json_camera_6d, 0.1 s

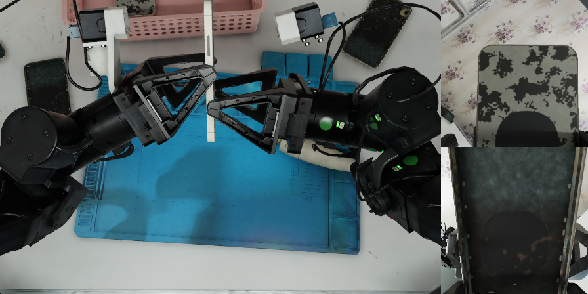R 0 -52 594, -99 -16 -5, 1 -34 94, 70. L -18 -83 590, 87 -47 -13, 3 33 -94, 86. Camera 859, 0 -32 -95
{"right": {"position": [0.000, -0.052, 0.594], "rotation": [0.165, -0.926, -0.339, 0.005, -0.343, 0.939], "gripper": 0.070}, "left": {"position": [-0.018, -0.083, 0.590], "rotation": [-0.488, -0.820, -0.299, 0.033, 0.326, -0.945], "gripper": 0.086}}

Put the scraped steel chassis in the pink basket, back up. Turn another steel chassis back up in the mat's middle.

{"right": {"position": [0.000, -0.052, 0.594], "rotation": [0.164, -0.926, -0.340, 0.005, -0.344, 0.939], "gripper": 0.030}, "left": {"position": [-0.016, -0.087, 0.582], "rotation": [-0.496, -0.818, -0.292, 0.012, 0.330, -0.944], "gripper": 0.087}}
